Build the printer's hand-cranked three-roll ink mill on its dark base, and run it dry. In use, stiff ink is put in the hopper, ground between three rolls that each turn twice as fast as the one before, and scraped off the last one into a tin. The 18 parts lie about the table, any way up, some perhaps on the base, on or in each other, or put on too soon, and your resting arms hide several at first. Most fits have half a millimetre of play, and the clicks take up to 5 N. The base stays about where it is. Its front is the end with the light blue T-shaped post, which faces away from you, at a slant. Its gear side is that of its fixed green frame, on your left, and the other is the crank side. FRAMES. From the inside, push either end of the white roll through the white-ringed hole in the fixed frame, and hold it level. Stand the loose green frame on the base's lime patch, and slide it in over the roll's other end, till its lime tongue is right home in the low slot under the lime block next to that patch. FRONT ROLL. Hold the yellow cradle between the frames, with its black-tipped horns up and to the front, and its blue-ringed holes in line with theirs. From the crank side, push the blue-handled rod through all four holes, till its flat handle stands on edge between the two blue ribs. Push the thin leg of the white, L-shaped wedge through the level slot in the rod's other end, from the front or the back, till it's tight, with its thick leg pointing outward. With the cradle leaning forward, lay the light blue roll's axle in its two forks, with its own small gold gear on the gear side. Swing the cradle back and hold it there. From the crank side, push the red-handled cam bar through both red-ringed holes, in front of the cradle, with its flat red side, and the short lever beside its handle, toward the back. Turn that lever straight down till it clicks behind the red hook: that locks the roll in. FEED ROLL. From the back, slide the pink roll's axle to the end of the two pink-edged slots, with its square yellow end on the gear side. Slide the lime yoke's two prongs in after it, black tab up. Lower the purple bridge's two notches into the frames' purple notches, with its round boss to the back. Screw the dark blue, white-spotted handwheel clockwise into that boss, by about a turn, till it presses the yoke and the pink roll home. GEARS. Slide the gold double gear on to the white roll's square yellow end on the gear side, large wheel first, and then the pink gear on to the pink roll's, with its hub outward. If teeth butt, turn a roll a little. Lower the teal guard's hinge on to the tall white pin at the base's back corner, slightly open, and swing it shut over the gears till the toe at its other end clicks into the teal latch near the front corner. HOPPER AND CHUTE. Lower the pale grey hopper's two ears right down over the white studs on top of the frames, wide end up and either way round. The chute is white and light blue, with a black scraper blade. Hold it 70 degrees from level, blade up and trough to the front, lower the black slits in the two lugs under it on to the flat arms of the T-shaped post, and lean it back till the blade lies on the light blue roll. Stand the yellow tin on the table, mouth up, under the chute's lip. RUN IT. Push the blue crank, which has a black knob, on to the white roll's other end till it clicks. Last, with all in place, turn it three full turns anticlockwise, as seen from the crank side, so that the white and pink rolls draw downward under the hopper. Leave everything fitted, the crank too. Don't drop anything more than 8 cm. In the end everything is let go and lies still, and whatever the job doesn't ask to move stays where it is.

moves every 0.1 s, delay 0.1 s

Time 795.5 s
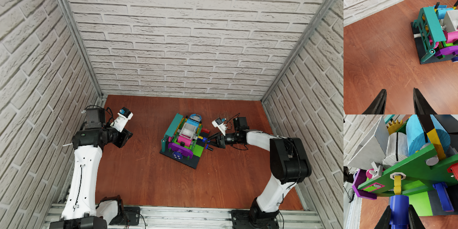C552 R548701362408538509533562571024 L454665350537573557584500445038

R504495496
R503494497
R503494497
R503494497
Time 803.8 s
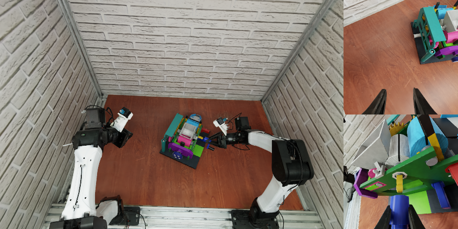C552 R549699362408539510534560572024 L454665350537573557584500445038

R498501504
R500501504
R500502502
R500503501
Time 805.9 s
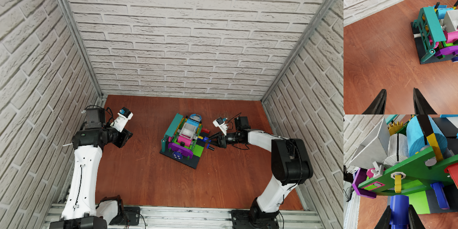C552 R549700362409540510534560573024 L454665350537573557584500445038

R502499496
R501498496
R500496498
R499496499
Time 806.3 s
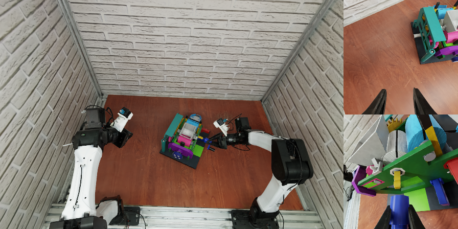C552 R550701361409540510534560572024 L454665350537573557584500445038

R499496500
R499497500
R499498500
hold
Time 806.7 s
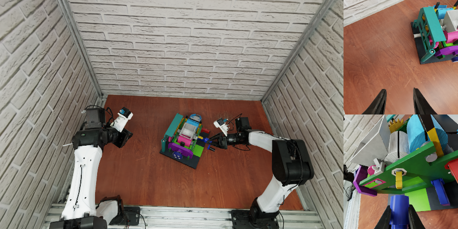C552 R550700361409540510534560573024 L454665350537573557584500445038

R498499501
R497499502
R495499503
R494500503
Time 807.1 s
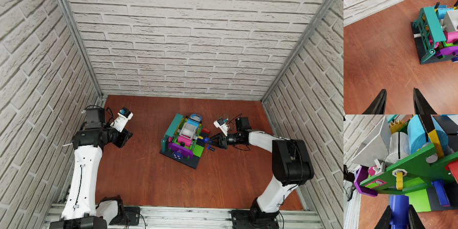C552 R550700361409539510534560573024 L454665350537573557584500445038

R494500504
R493501503
R494501503
R496502502
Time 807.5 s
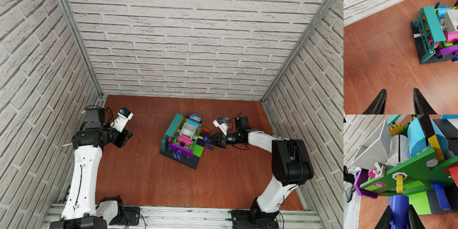C552 R549699362408539510533560573024 L454665350537573557584500445038

R497502502
R498502502
R498503501
R498503501
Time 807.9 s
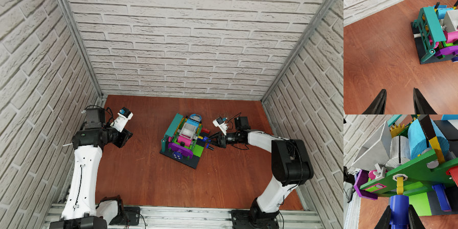C552 R548699362408538510533560573024 L454665350537573557584500445038

R499503502
R500503502
R501503502
R501503502
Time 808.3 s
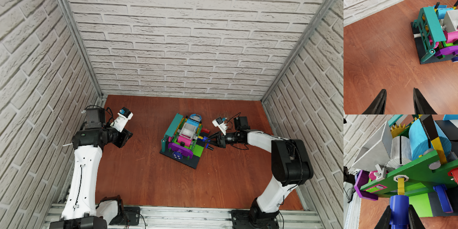C552 R548699362408538510533560573024 L454665350537573557584500445038

R500503502
R501503502
R500503502
R500502501
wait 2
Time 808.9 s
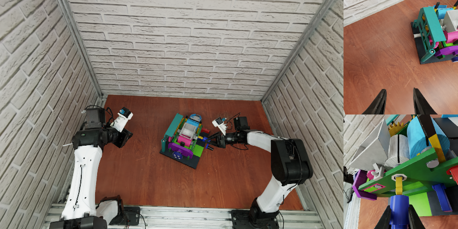C552 R548700362409539510534560572024 L454665350537573557584500445038

hold
R498499502497500502490
R496498502494500503490
R494498502492500505490
R492498500490499506490
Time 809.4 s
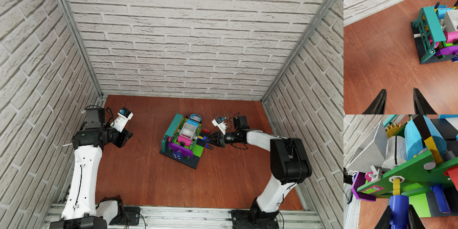C552 R548700363408539510534562571023 L454665350537573557584500445038

R493497500495499504490
R493497500502498502490
R493497501508498499490
R493497501511498497490
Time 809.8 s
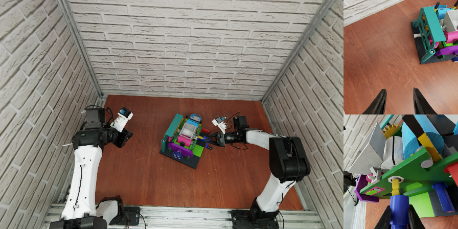C552 R548700363408537508533568566024 L454665350537573557584500445038

R493497501511498497490
R493497501511498497490
R493497501510498498490
R493497501509498498490
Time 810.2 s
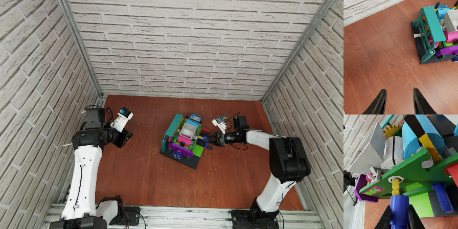C552 R548700363408538509533567567023 L454665350537573557584500445038

R493497501509498498490
R493497501509498498490
R493497501509498498490
R493497501509498498490
R493497501509498498490
R493497501509498498490
R493497501509498498490
R493497501509498498490
R493497501509498498490
R497497499509498498490
R500497498509498498490
R502497496509498498490
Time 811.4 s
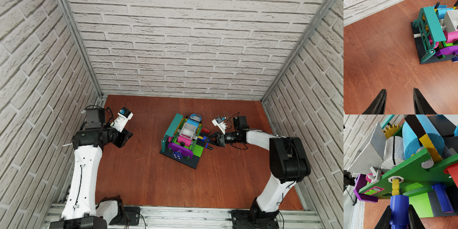C552 R548700363408538509533566568024 L454665350537573557584500445038

R504497495508499498490
R507496493506499499490
R509496491505499499490
R508495491503499499490
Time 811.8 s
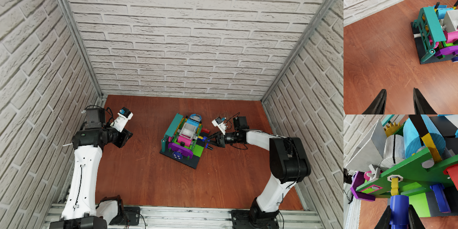C552 R548701363408539509533562571024 L454665350537573557584500445038

R507495492
R505495492
R504494494
R504494494
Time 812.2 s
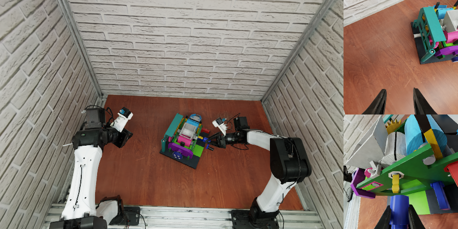C552 R549701362408539509533561572024 L454665350537573557584500445038

R504494495
R503495495
R502498496
R501501497
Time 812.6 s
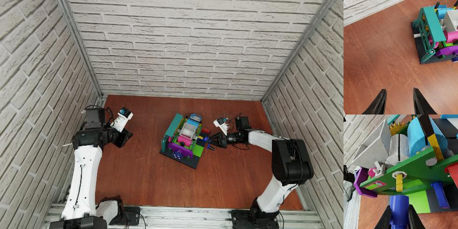C552 R549699361409539510533559573024 L454665350537573557584500445038

R500501498
hold
hold
hold
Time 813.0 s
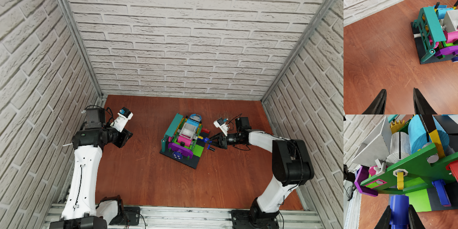C552 R550700361409539509533560573024 L454665350537573557584500445038

hold
R498499502
R496499504
R494499505501501501490
R493499507
R494500506
R495500504
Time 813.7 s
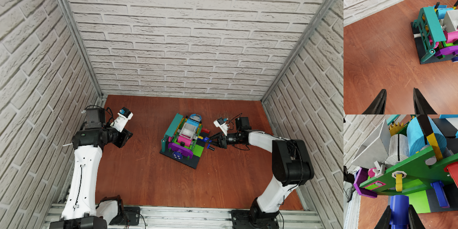C552 R549699362408539511534560573024 L454665350537573557584500445038

R497501503
R497501502
R497502502
R498502502
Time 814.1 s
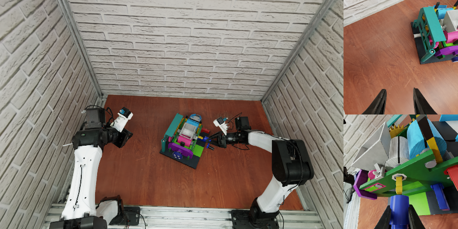C552 R549699362408538511534559573024 L454665350537573557584500445038

R498502501
R499502501
R499502501
R500502500
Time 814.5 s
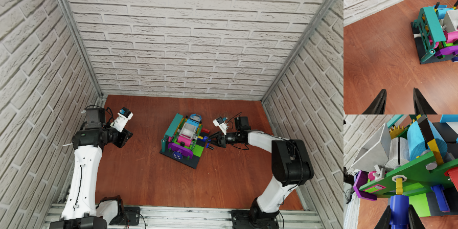C552 R548699362408538511534559573024 L454665350537573557584500445038

R500502500
R500502500
hold
hold
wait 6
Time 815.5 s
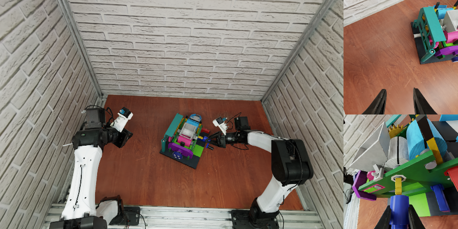C552 R548699363408539511534559573024 L454665350537573557584500445038

hold
R502500499
R504501497
R506501496499499500490
R507501494
R505501494
R505499497
R503498498
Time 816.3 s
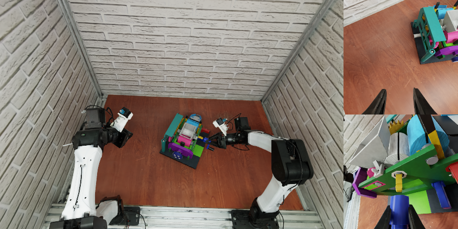C552 R549700361409539510534560573024 L454665350537573557584500445038

R503498498
R503498499
R503497499
R502497499
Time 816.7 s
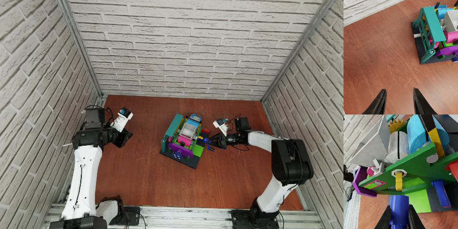C552 R549700361409540510534560573024 L454665350537573557584500445038

R500497499
R499497500
R499496500
R499497500
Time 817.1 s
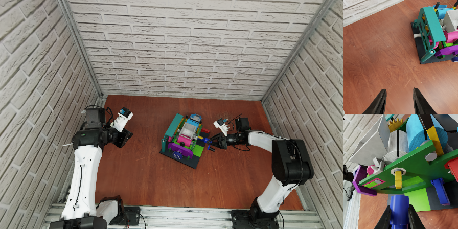C552 R550700361409540510534560572024 L454665350537573557584500445038

R499497500
R500498501
R500498501
hold
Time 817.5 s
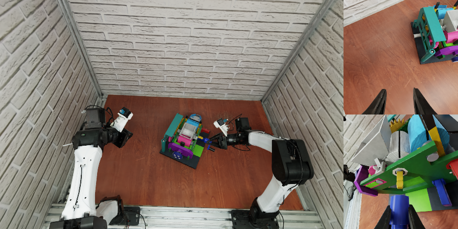C552 R550700361408539509533560573024 L454665350537573557584500445038

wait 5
R499499502
R497499502
R495500502
R494500503
R494500504
R493501504
R494501503
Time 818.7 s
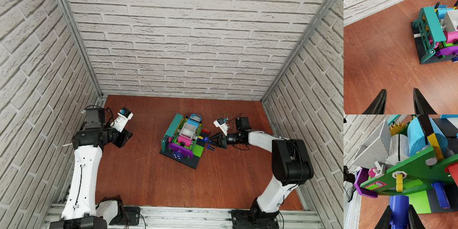C552 R549699362408538510533560573024 L454665350537573557584500445038

R495502503
R497503502
R497503501
R497504501
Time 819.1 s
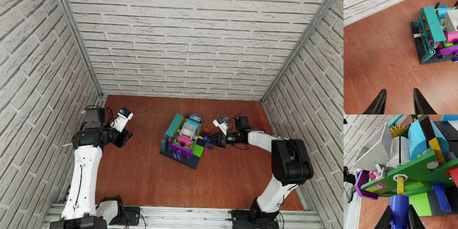C552 R548699362408538510533560573024 L454665350537573557584500445038

R497504501
R498504501
R499504501
R500504501
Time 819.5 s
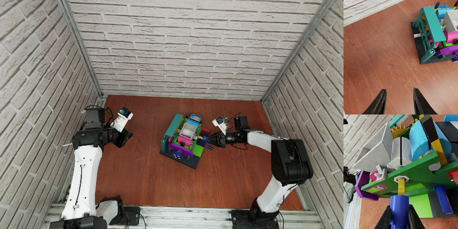C552 R548699362408538510532560573024 L454665350537573557584500445038

R501504500
R501503500
hold
hold
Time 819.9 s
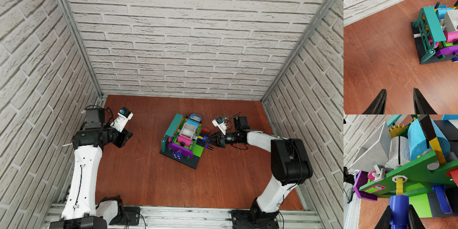C552 R548699362408538510533560573024 L454665350537573557584500445038

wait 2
R498500500496500502490
R496500501492500504490
R494499502489500506490
R492496501487499508490
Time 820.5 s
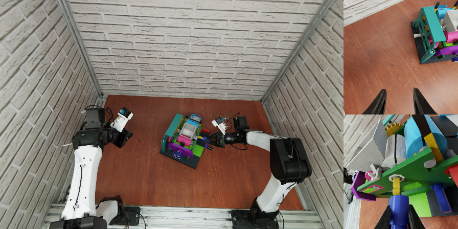C552 R548701363408539509534563570024 L454665350537573557584500445038

R493493500494499505490
R493493500503498501490
R493493501510498498490
R493493501514498496490
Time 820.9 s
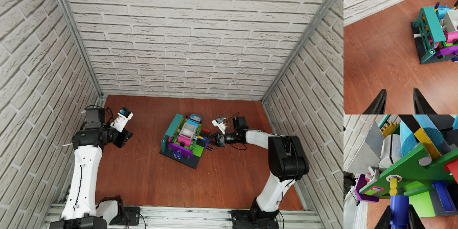C552 R547701363407536507532570564024 L454665350537573557584500445038

R493493501514498497490
R493493501513498497490
R493493501510498498490
R493493501509498499490
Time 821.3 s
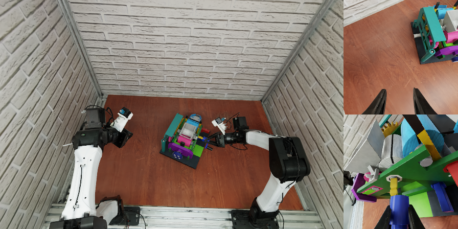C552 R547701363408538509534566567023 L454665350537573557584500445038

R493493501509498499490
R493493501508498499490
R493493501508498499490
R493493501508498499490
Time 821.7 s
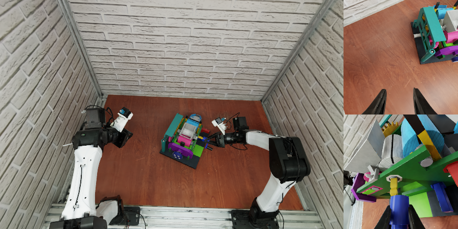C552 R547701363408538509534565568023 L454665350537573557584500445038

R493493501508498499490
R493493501508498499490
R493493501508498499490
R493493501508498499490
R493493501508498499490
R497493499508498499490
R500493498508498499490
R502493497508498499490
R504493495507498499490
R507493494505498499490
R509493492504499499490
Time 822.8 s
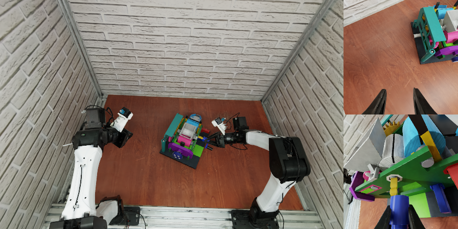C552 R548701363408538509533563571024 L454665350537573557584500445038

R508492492503499499490
R507491495503500500490
R505491495
R503492496
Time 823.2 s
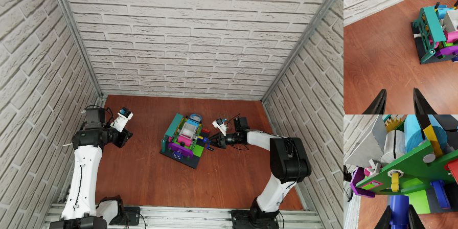C552 R549702362408539509533561572024 L454665350537573557584500445038

R503492496
R503492496
R502493496
R501496497
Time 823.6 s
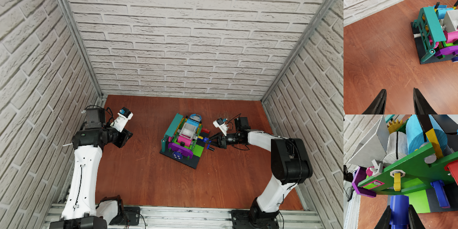C552 R549700361408539510533560573024 L454665350537573557584500445038

R500499498
hold
hold
hold
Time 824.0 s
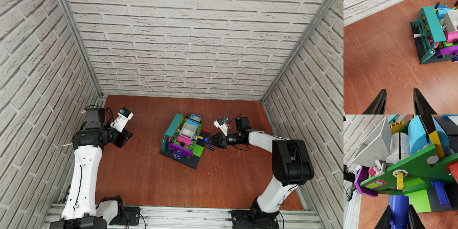C552 R550699361408539510533560573024 L454665350537573557584500445038

hold
R498500501
R496500502
R494500504
R493500505
R495500505
R495501504
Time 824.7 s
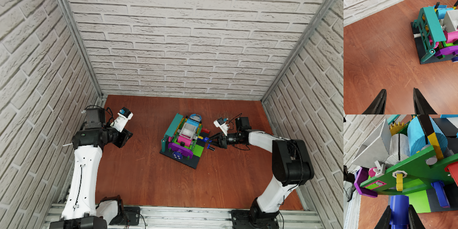C552 R549699361408539510534560573024 L454665350537573557584500445038

R496501504
R496501504
R496501503
R496501503
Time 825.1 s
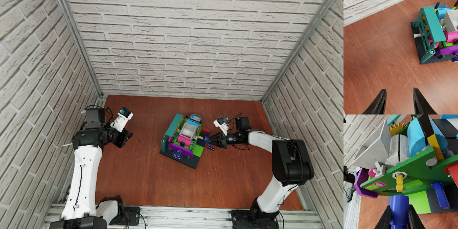C552 R549699362408539510534560573024 L454665350537573557584500445038

R497501504
R498502504
R499502504
R500501503
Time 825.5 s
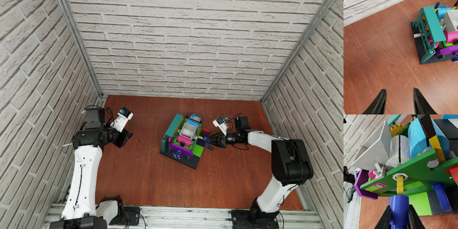C552 R548699362408538510533560573024 L454665350537573557584500445038

hold
hold
hold
hold
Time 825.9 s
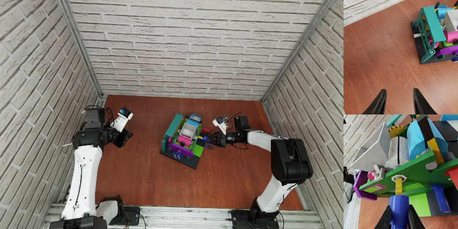C552 R548699363408538510533560573024 L454665350537573557584500445038

hold
R502501498
R504501496
R506502495
R507502493
R506502493
R505501494
R504501494
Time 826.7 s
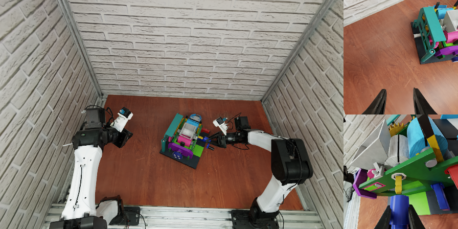C552 R549700362408539510533560573024 L454665350537573557584500445038

R503500494
R503500495
R503500495
R502500495
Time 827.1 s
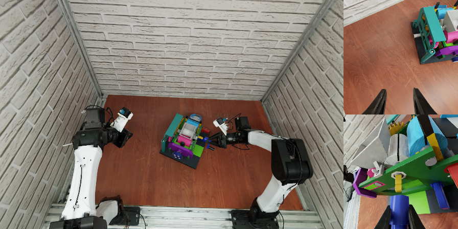C552 R549700362408539510533560573024 L454665350537573557584500445038

R501499496
R500498497
R500496499
R500496499
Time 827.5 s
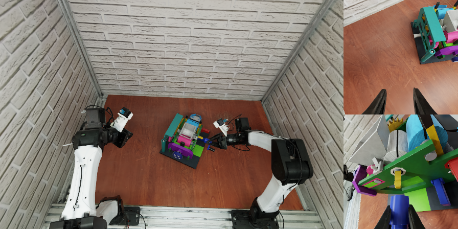C552 R550701361409539509533561572024 L454665350537573557584500445038

R500496500
R499497500
hold
R498499501
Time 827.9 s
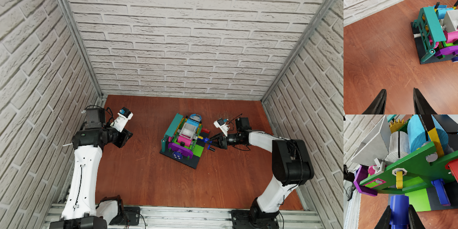C552 R550700361409539510533560573024 L454665350537573557584500445038

R496499502
R494499502
R494499503
R493499504
R492500504
R493500503
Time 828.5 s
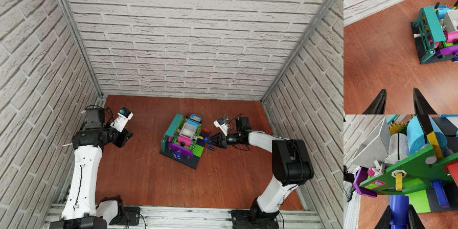C552 R550700361408539510534560573024 L454665350537573557584500445038

R495501503
R497501503
R497501503
R497502502
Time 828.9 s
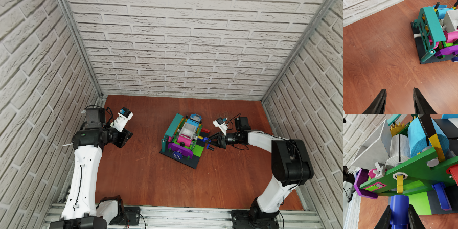C552 R549699362408538510533560573024 L454665350537573557584500445038

R497502502
R497502502
R498502502
R499502502
